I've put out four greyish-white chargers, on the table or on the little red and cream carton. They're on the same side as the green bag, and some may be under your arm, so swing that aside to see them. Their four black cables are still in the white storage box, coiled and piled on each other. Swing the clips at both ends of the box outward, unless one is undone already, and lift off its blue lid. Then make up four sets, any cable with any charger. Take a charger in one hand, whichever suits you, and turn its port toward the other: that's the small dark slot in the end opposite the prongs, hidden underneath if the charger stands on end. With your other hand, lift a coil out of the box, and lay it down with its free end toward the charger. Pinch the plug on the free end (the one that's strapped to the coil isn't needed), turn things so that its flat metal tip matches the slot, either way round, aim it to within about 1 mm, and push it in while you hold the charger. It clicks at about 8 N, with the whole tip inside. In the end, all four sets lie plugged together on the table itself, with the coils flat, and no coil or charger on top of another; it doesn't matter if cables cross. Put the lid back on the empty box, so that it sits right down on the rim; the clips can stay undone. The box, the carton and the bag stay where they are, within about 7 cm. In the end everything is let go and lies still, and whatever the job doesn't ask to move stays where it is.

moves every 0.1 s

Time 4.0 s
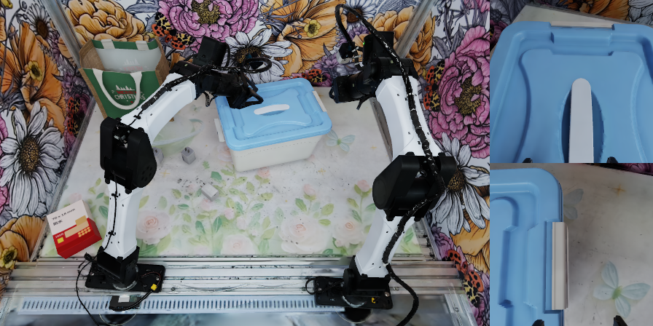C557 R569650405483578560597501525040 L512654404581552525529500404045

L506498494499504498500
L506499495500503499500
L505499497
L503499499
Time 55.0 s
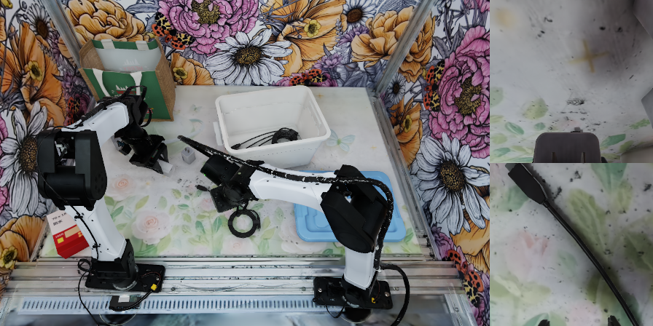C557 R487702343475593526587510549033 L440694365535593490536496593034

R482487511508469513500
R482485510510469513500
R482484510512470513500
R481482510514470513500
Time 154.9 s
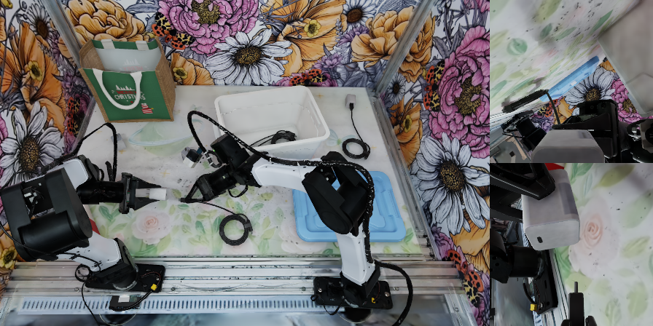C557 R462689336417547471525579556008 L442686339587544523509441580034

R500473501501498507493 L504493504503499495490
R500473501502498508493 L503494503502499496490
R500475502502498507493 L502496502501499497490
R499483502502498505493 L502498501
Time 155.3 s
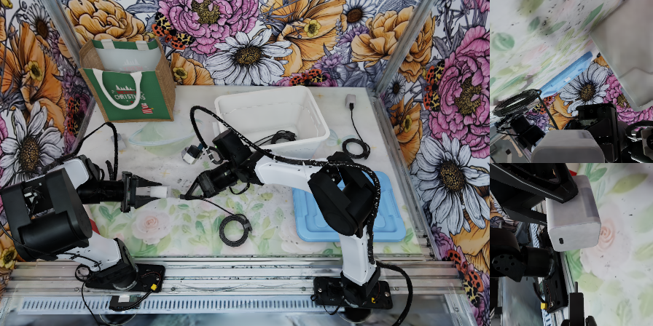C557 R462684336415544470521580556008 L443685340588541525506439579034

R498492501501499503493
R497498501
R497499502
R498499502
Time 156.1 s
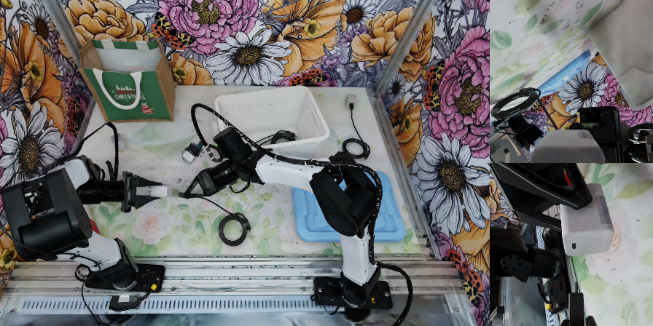C557 R462682336414542469519580557008 L444685340588540525505439579034

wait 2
R499502501
R500502500
R500502500
R500503500
R500503500
R500503500
R500503500
R500503500 L501501500501501499490
R500503500 L504501500501501498490
R500503501 L506501499501502496490
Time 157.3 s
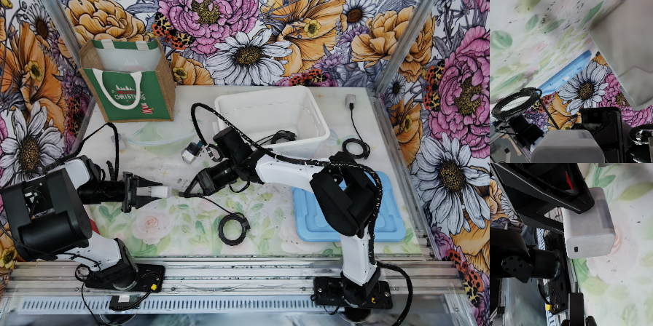C557 R461682336414542470519580557008 L444685340588540524506439579034

R500503501 L507501500501502495490
R500503501 L507499501501502495490
R500503500 L507499501501502496490
R500503500 L507498501501502496490
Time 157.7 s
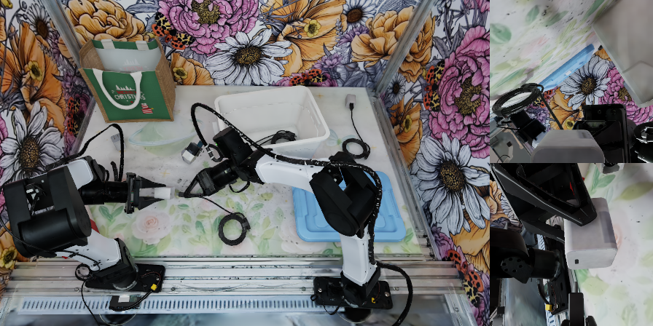C557 R461682336414542470519580557008 L446685339590538521507439579034

R500502500 L507498501500501496490
L507498501500501497490
L507499500500501497490
L505498500
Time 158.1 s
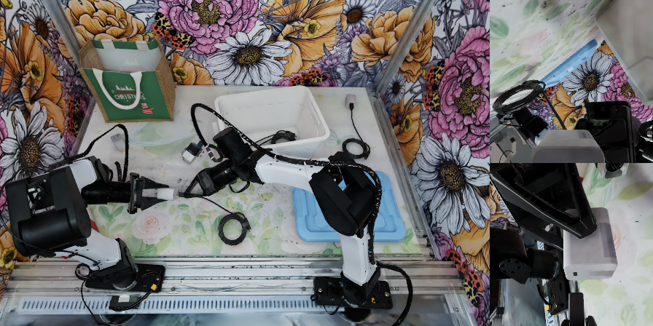C557 R461682337414542470519580557008 L448686339591537519508439579034

L502498501
L501497502
L501497502
L501497502
L501497502
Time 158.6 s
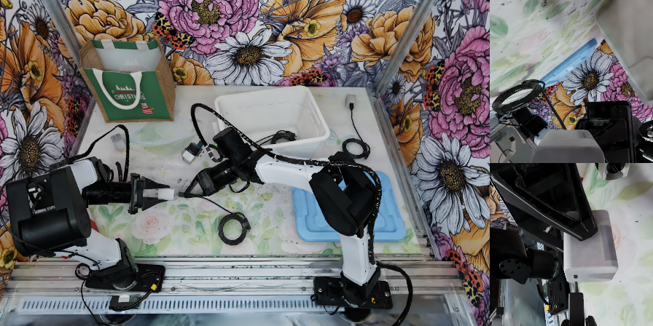C557 R461682337414542470519580557008 L449685339591536519507439579034

L501497502
L500498501
hold
hold
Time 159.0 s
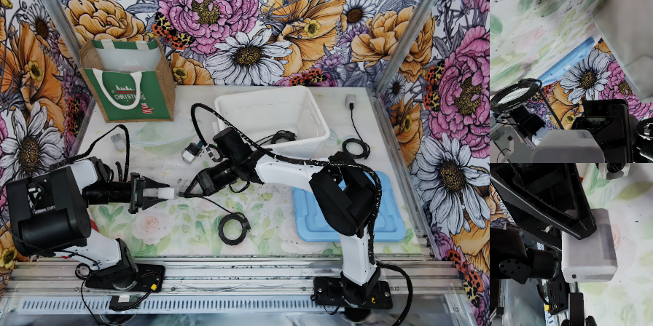C557 R461682337414542470519580557008 L449685339592535520506439579034

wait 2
L500500501
L501500501
L502500501
L502499502500501500490
L503499501
L503499501
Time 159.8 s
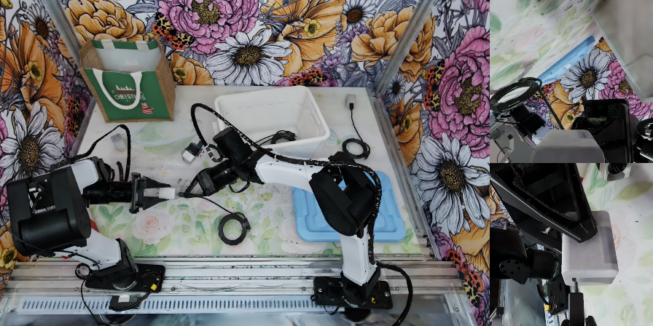C557 R461682337414542470519580557008 L450685339592535519507439579034

L502499502
L502499502500501500490
L502499501
L502499501
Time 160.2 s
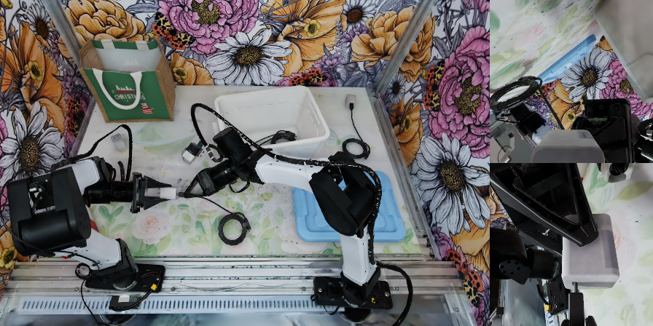C557 R461682337414542470519580557008 L450685339592535518507439579034

L502499501
L503499501
L502499501
hold
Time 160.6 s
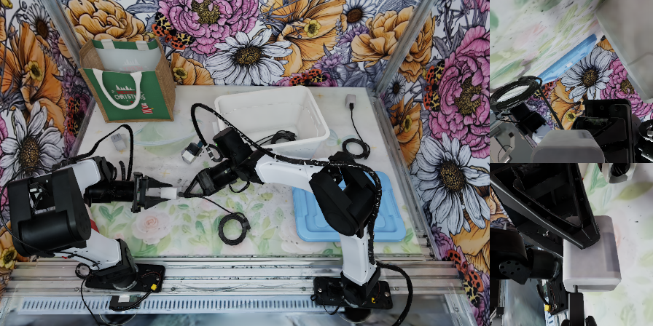C557 R461682337414542470519580557008 L451685339592535518507440579034

hold
hold
R497498502502500501493 L504498498500501498490
R493495504505500503493 L506496495498501496490
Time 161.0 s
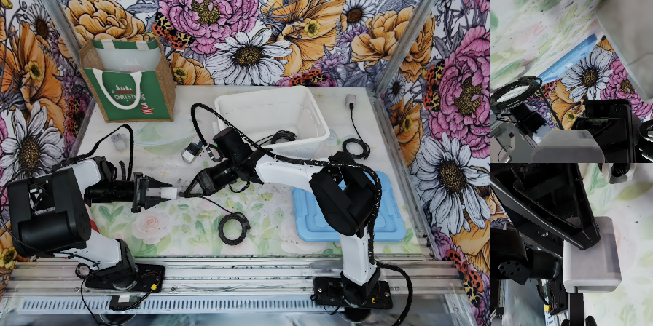C557 R461682337414542470519580557008 L451685339592535518508439579034

R489491506507501505493 L508495492496502495490
R486488508509501506493 L509493490494501494490
R483486509511502507493 L511492488492501493490
R481484510513502509493 L512491486491502492490
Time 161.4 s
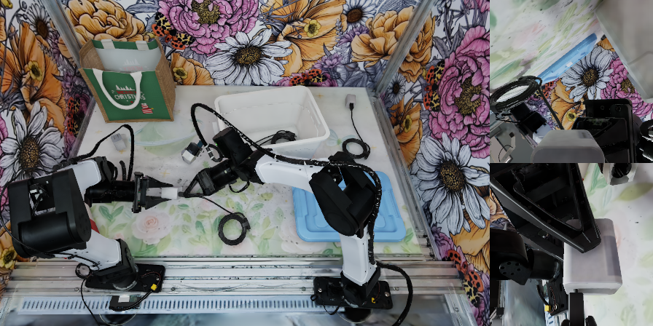C557 R461682337414542470519580557008 L451685339592535518508439579034

R479481510514502510493 L513490485491502491490
R477479511515502511493 L514489484490502490490
R475477512517502512493 L515488482489502489490
R473475512518502513493 L517487481488503488490
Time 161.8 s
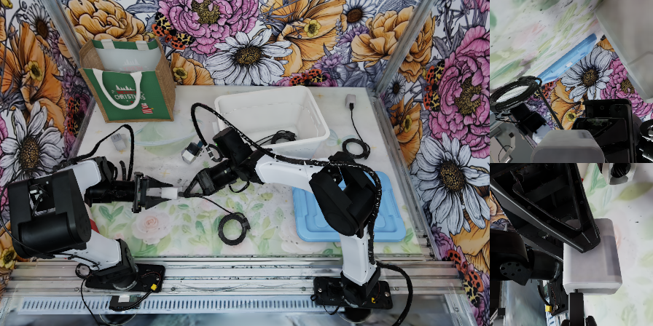C557 R461682337414542470520580556008 L451685339592535518507439579034

R471474513519502513493 L517487480487503488490
R472474513519502513493 L517487480487503488490
R472474513519502513493 L517487480487503488490
R472474513519502513493 L517487480487503488490
R472474513519502513493 L517487480487503488490
R472474513519502513493 L517487480487503488490
R472474513519502513493 L517487480487503488490
R472474513519502513493 L517487480487503488490
R472474513519502513493 L517487480487503488490
R469474514521503514493 L519483479486502485490
R466475514522503514493 L522479478485502483490
R466475514522503514493 L522479478485502483490
R463475515523504514493 L523476477484502481490
R461475515524504514493 L525473477484502479490
R460475515524505515493 L526470476483502478490
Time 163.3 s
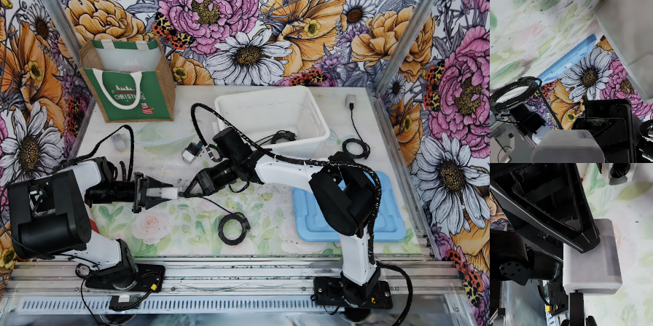C557 R461682337414542470520580556008 L451685339592535518507439579034

R458475516525505515493 L527468476482501476490
R456475516526505515492 L528465475481501475490
R454475516527506516492 L529462474481501473490
R454475516527506516492 L529462475481502473490
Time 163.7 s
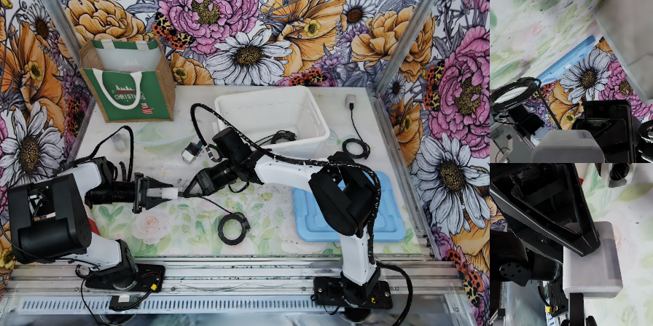C557 R461682337414542470519580556008 L451685339592535519506440579034

R500500500500500500492 L500500500500500500490
L500500500
R500500499 L501499499
L501498498
L501498498
L501498498499501499523
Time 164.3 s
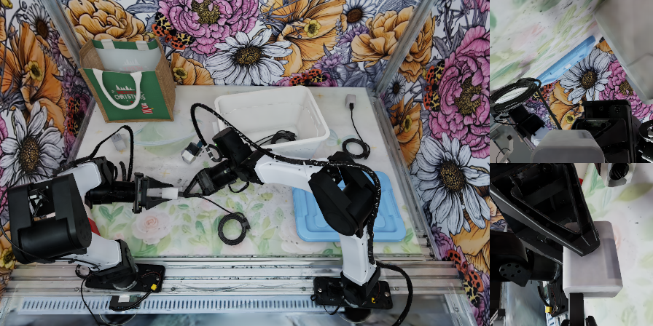C557 R461682337414542470520580556008 L451685339592535519507439579035

L501498498499501499523
L501498498499501499520
R499498499
R498497498 L499503501
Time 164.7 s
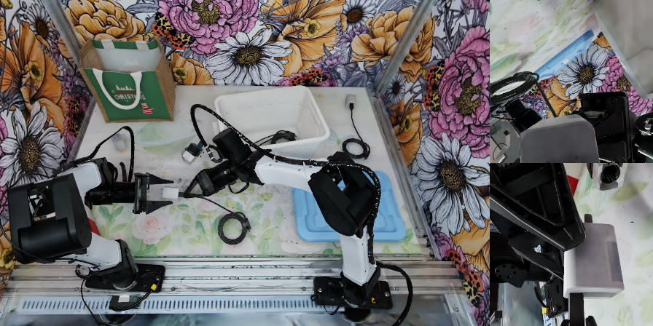C557 R461683337414543471521580556008 L452684338593532519505440580055

R499496499 L499503501
R499496499 L499503502
R499497500 L499503502
R499497500 L485498500500498504500
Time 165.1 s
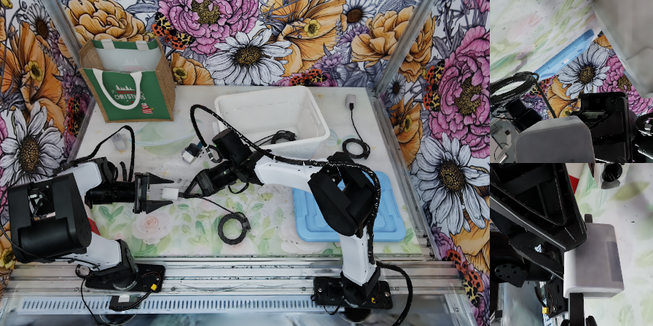C557 R461683337414543471521580556008 L452683338593533518506440579055

R499497500 L471492499500496506500
R499497500 L462487497500495508500
R500497499 L463486492499496509500
R500499499 L475487492503503511500
